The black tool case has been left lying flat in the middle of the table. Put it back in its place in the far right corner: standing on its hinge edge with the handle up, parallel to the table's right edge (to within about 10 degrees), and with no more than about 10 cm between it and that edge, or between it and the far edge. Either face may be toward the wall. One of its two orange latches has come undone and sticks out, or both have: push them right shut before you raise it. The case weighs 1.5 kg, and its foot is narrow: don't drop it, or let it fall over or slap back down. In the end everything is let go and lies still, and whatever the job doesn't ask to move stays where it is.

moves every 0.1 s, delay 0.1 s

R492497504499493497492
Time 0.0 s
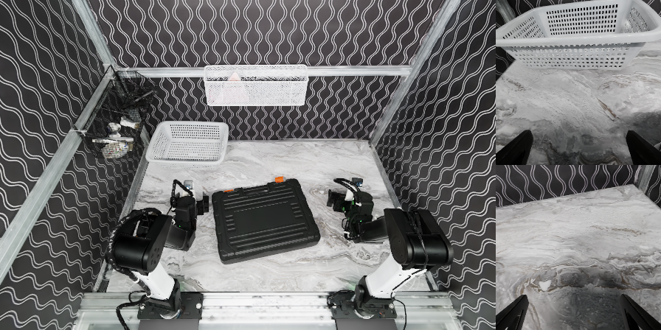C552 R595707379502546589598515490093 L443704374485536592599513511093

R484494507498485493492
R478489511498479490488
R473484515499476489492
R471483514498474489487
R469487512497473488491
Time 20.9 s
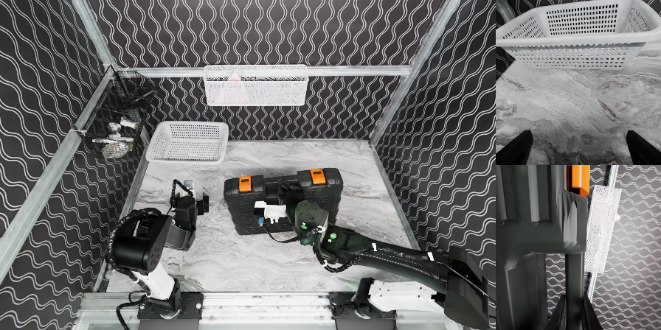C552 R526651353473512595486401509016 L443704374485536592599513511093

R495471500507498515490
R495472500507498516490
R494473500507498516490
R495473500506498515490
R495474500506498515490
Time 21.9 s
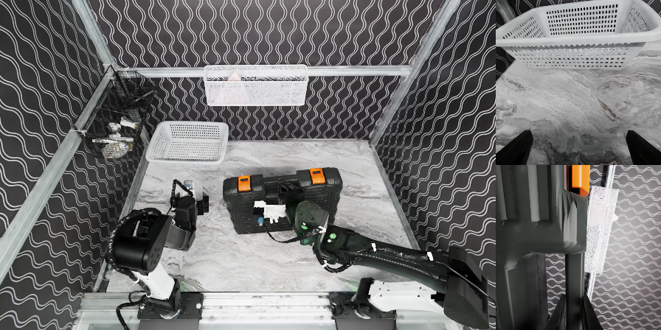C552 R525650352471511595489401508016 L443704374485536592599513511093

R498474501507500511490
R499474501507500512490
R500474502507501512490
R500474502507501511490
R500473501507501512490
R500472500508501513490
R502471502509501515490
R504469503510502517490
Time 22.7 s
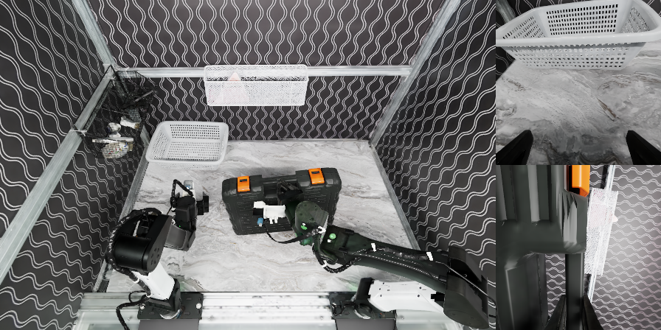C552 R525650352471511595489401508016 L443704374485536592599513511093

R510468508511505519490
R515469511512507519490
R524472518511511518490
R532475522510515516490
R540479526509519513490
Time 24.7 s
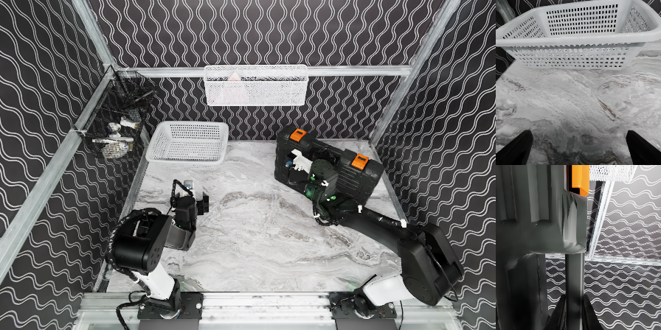C552 R569648387542504591498400506016 L443704374485536592599513511093

R543481516509518505490
R540482514509517505490
R542484514509518504490
R543486513508519504490
R541487512508518503490
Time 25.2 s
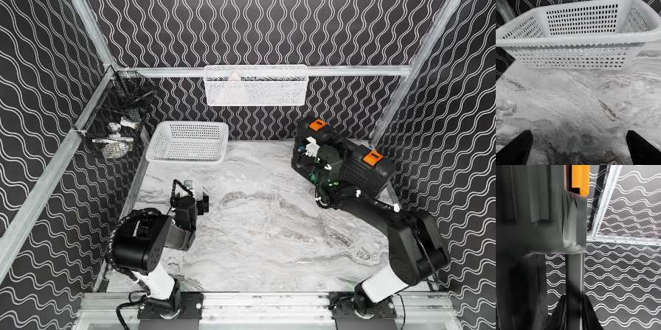C552 R584648395561504579499400505016 L443704374485536592599513511093

R543488511507518503490
R544489510506519502490
R542490509506518502490
R543492508505518501490
R544494507504518501490
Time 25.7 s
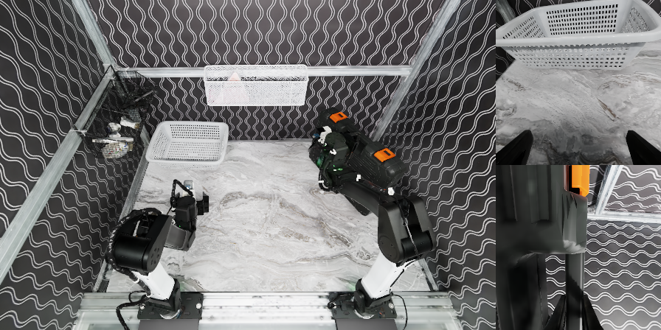C552 R599647401576503565500400504016 L443704374485536592599513511093

R541495506503517501490
R543496507502518501490
R541496506501517500490
R534498504500514500490
R529500502499512500490
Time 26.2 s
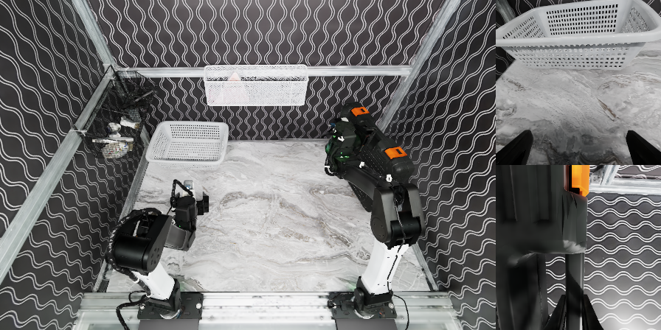C552 R616647407590501544501400501016 L443704374485536592599513511093

R524500501499510500490
R521500501498509500490
R516499502498506500490
R514499501498505500490
R513499500498504500490
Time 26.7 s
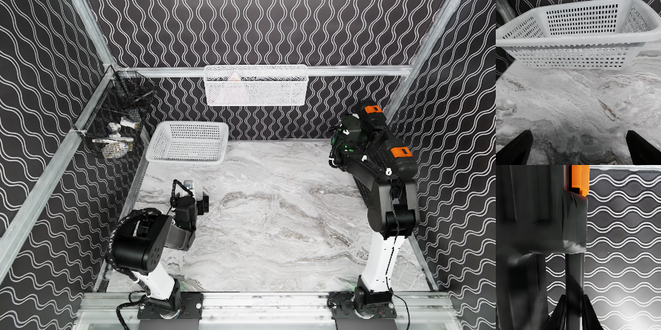C552 R623648409594501533501400499016 L443704374485536592599513511093

R513500500497504500490
R513501501497503500490
R511501501496503500490
R510501501496502500490
R510501501496502500490
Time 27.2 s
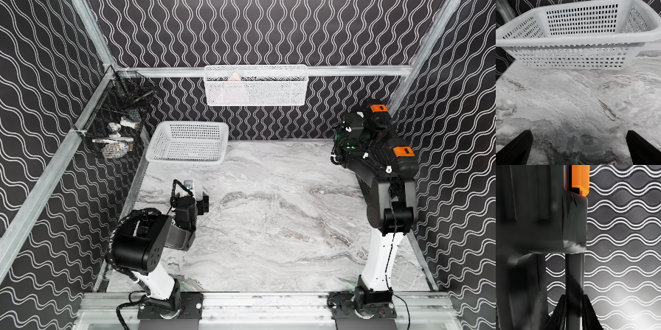C552 R627648410596501529501400498016 L443704374485536592599513511093

R507501500496501500490
R506501500496500500490
R504501499496500500490
R504501499496499500490
R504500499496499500490
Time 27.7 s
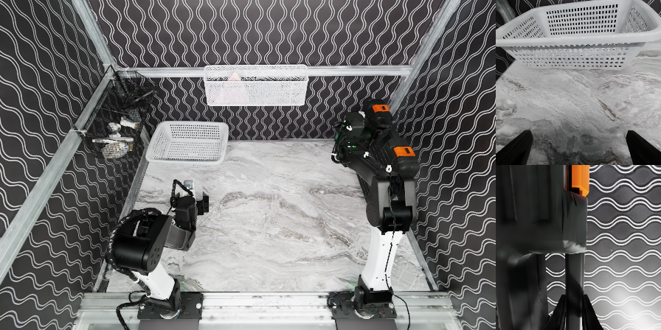C552 R628648410596501527501400498016 L443704374485536592599513511093

R503500500496499500490
R503500499497499500490
R503499499
R501497499
R500496500
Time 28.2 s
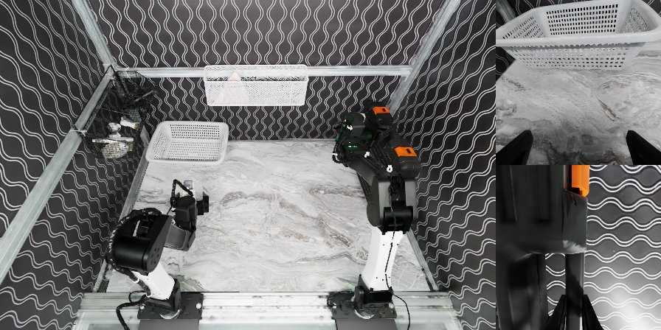C552 R629649410597502526501400503016 L443704374485536592599513511093

R499496499
R498495499
R499496498
R499496497
R500496497
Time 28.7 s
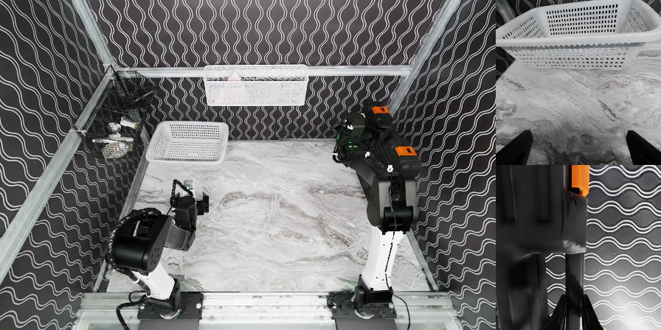C552 R629649411596502528501400502016 L443704374485536592599513511093

R500496497
R500502497
R500508497
R500512497502501500490
R500517497
R500520497
R500522498
R501520498
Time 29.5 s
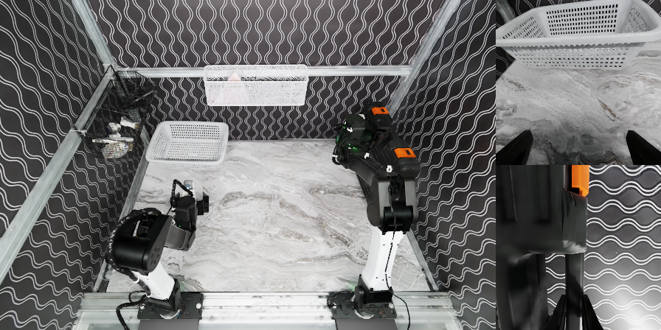C552 R629651410596501528501400500016 L443704374485536592599513511093

R501520499
R501522499
R500523500
R500525500
R500527501
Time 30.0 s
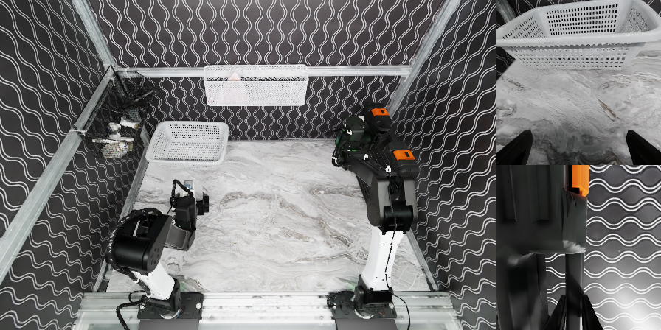C552 R629652409596501528501400499016 L443704374485536592599513511093

R500528501
R500527502
R500526502
R500525503
R500526503497500500490
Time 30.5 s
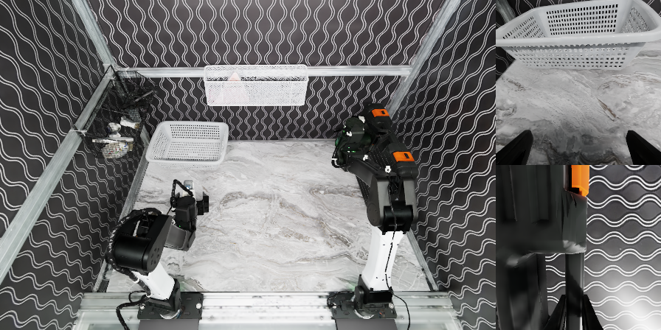C552 R629653409596501527501400497016 L443704374485536592599513511093

R500526503497500500490
R500526503497500500490
R500524504496500500490
R500520503496500500490
R500519503497500500490
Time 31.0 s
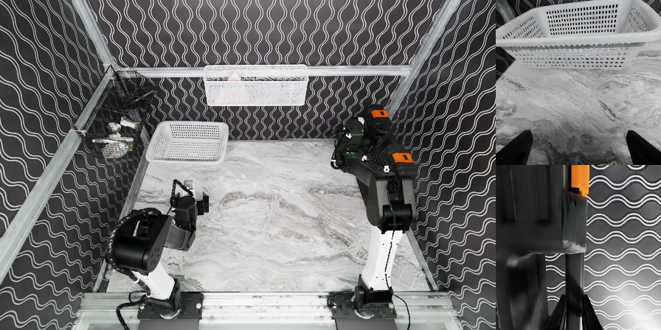C552 R629654409596500527501400497016 L443704374485536592599513511093

R500519503497500500490
R500519503497500500490
R500518502496500501490
R501518502496500501490
R501517502497500501490
